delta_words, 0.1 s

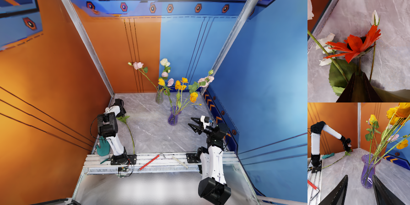R 272 626 336, -83 1 56, 56 -1 83, 56. L -355 839 540, -23 91 33, 83 1 56, 17. Camera 878, -1 77 64, 100 1 0

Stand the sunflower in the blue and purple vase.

R right 0 tipaway 0 close 1 L right 4 down 9 near 1 tipnear 1 tipright 1 close 1
